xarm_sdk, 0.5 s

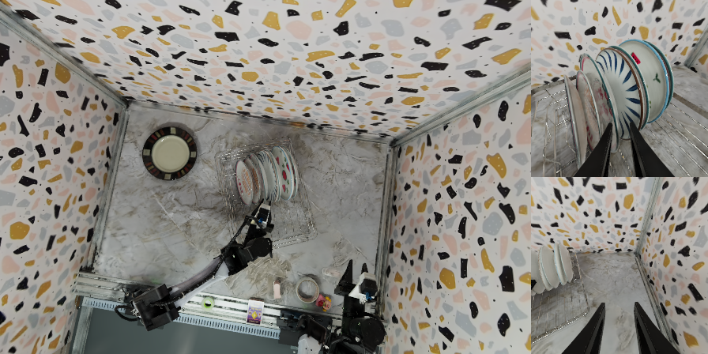R 282 -378 296, 92 -10 -38, -10 -99 4, 36. L 424 -82 151, 94 -15 -32, -17 -98 -3, 23. Camera 399 -89 1119, 12 2 -99, 16 -99 0
right.set_servo_cartesian([281.7, -378.5, 296.5, 174.5, -67.8, -0.5])
right.set_gripper_position(325)
left.set_servo_cartesian([424.5, -82.0, 151.2, -174.9, -71.4, -14.8])
left.set_gripper_position(205)

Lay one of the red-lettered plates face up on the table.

right.set_servo_cartesian([281.7, -378.7, 296.5, 174.4, -67.8, -0.5])
right.set_gripper_position(327)
left.set_servo_cartesian([432.4, -82.5, 133.1, -170.8, -70.1, -18.7])
left.set_gripper_position(0)
